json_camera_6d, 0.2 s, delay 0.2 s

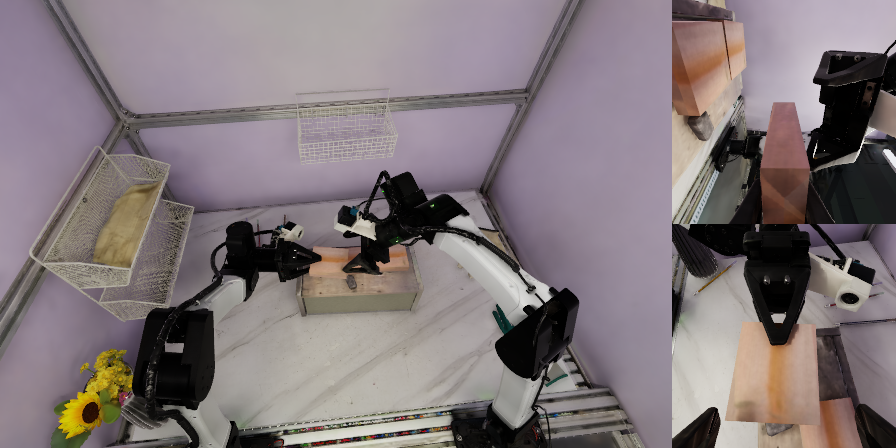R 29 62 729, -76 40 52, 3 -77 64, 91. L -48 90 755, 100 3 -2, 0 -65 -76, 21. Camera 882, -2 -63 -78
{"right": {"position": [0.029, 0.062, 0.729], "rotation": [-0.649, -0.502, -0.572, 0.033, -0.769, 0.638], "gripper": 0.091}, "left": {"position": [-0.048, 0.090, 0.755], "rotation": [0.032, -0.760, 0.649, 0.004, -0.650, -0.760], "gripper": 0.021}}

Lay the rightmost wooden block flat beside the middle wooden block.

{"right": {"position": [0.030, 0.062, 0.730], "rotation": [-0.651, -0.505, -0.567, 0.040, -0.768, 0.639], "gripper": 0.092}, "left": {"position": [-0.048, 0.085, 0.760], "rotation": [-0.008, -0.764, 0.646, 0.014, -0.646, -0.763], "gripper": 0.000}}
